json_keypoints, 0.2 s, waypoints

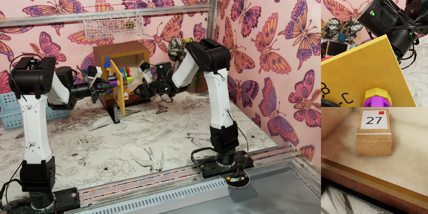R 468 -117 115, 79 48 -38, 51 -86 -2, 59. L 361 24 208, 7 -100 1, -91 -7 -42, 8. Camera -685 148 715, 82 -26 -51, -30 -95 0
{"right": {"points": [373.0, -174.7, 160.2, 447.6, -83.2, 115.3, 488.2, -151.1, 113.8]}, "left": {"points": [352.3, 144.1, 206.2, 348.2, 23.4, 201.7, 373.9, 25.4, 213.5]}}

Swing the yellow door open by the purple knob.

{"right": {"points": [349.6, -201.5, 169.3, 428.7, -114.4, 122.7, 465.6, -185.6, 121.2]}, "left": {"points": [352.2, 144.3, 204.5, 352.0, 23.9, 200.7, 370.3, 25.3, 208.6]}}
